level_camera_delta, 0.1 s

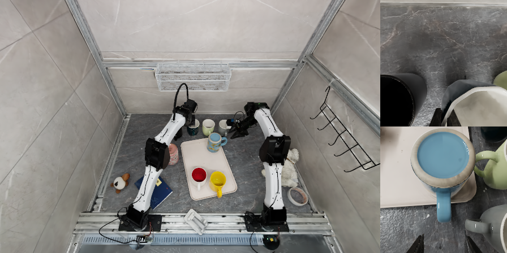R 260 763 570, -59 80 -7, -13 -1 99, 42. L -17 764 663, 2 87 50, 100 -2 0, 8. Camera 891, 0 77 64, 100 0 0

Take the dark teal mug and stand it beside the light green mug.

R494504499500500500499 L500502500502499499492
